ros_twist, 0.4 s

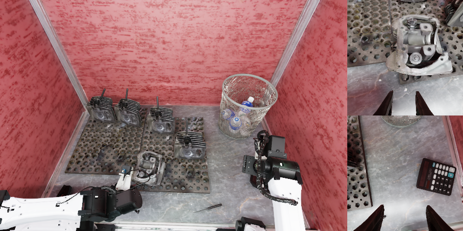R 220 -343 199, 48 -8 -87, -18 -98 -1, 55. L 156 147 117, 71 -12 -69, -16 -99 1, 28. Camera -134 -41 882, 67 2 -74, 3 -100 0

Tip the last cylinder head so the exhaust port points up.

right_twist: {linear: {x: 0.000, y: 0.000, z: 0.001}, angular: {x: 0.00, y: -0.01, z: 0.00}}
right_gripper: {position: 0.055}
left_twist: {linear: {x: 0.000, y: -0.001, z: 0.001}, angular: {x: 0.01, y: -0.01, z: 0.00}}
left_gripper: {position: 0.028}
